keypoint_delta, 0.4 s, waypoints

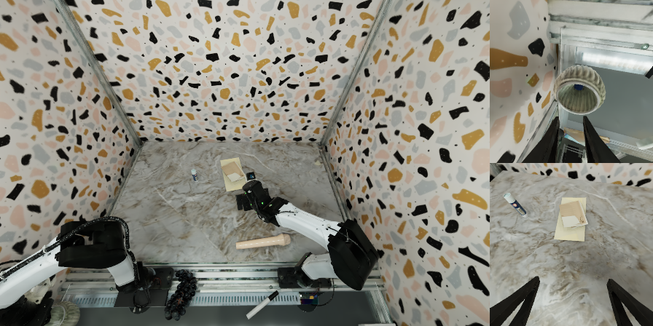R 33 752 431, -24 70 68, 96 5 29, 94. L -595 753 4, -19 98 -11, 97 21 14, 32. Camera 884, 1 77 63, 100 -2 0

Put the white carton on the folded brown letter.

R545495477521522501537516472 L510473506500500502508504503
